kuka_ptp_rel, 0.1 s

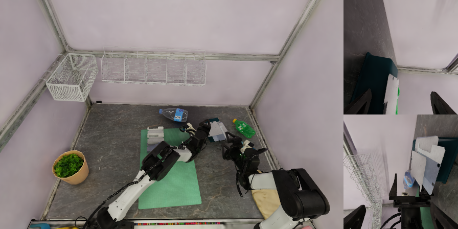R joints 9 99 28 62 -11 89, 423 -202 136, 93 34 -16, -15 -5 -99, 92. L joints -43 151 102 43 -21 -92, 547 -115 80, 93 -36 -11, 10 -4 99, 81. Camera -95 85 881, 66 1 -75, 7 -100 6

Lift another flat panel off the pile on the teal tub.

R: GRIP(92.4)
L: GRIP(79.9)
